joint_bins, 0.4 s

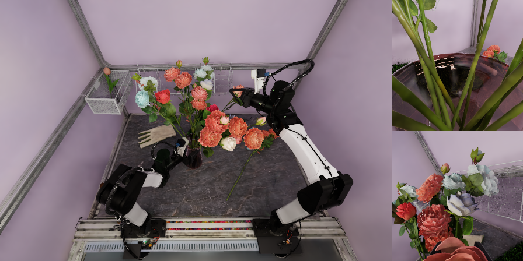R joints 13 90 94 -5 -39 25, 437 -102 459, 63 78 -1, 69 -57 -44, 32. L joints -24 91 25 63 26 1, 345 76 172, 66 -75 -6, -75 -66 1, 66. Camera -120 59 880, 63 0 -78, -1 -100 0

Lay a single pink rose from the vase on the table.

95 147 187 93 104 151 71 128 128 128 128 128 128 175
